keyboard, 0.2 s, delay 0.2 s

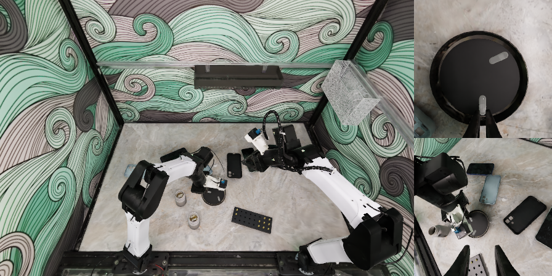R 157 666 448, -66 67 34, 65 29 70, 30. L -3 873 422, 26 96 -2, -19 3 -98, 9. Camera 908, 0 77 64, 100 0 0

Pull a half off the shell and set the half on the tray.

L> r12 s2 q5 l6 x2
